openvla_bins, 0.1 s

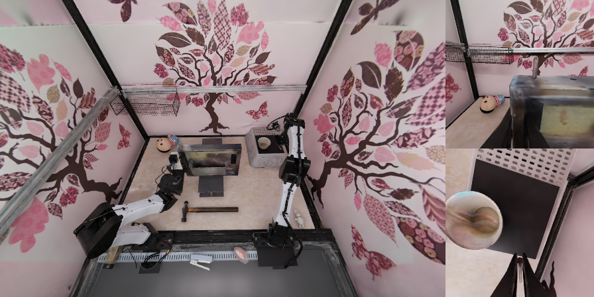R 357 -29 970, -4 37 93, 95 -28 15, 10. L -215 31 774, -2 -86 51, 100 -2 1, 18. Camera 899, -1 -65 -76

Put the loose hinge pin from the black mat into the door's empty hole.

126 128 120 132 125 129 0 128 128 128 128 128 128 0
